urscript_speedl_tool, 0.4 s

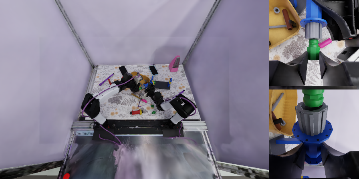R 121 799 524, -49 5 87, -3 -100 4, 34. L 17 793 471, 74 61 28, 45 -14 -88, 27. Camera 958, -2 86 51, 100 2 0

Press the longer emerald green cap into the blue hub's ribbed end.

speedl(in_tool([0.000, 0.000, 0.000, 0.00, 0.00, 0.00]), a=5) # right
rq_move(255) # right
speedl(in_tool([0.006, -0.002, 0.014, -0.01, 0.02, 0.02]), a=5) # left
rq_move(255) # left
